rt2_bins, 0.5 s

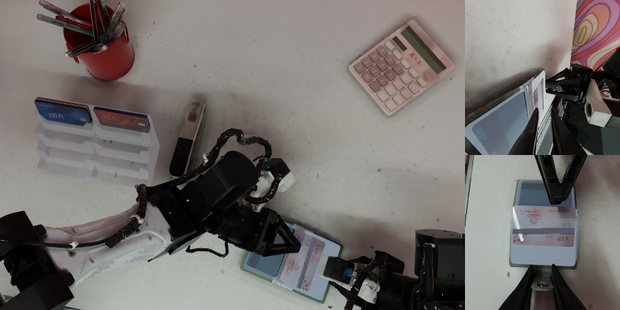R 178 -168 18, 10 64 -76, 98 -17 -1, 27. L 212 -76 57, -14 -84 -53, -12 -52 85, 16. Camera 158 -5 817, 23 6 -97, 18 -98 -1

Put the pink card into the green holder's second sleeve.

0 122 101 143 129 128 125 149 122 116 134 195 99 130 133
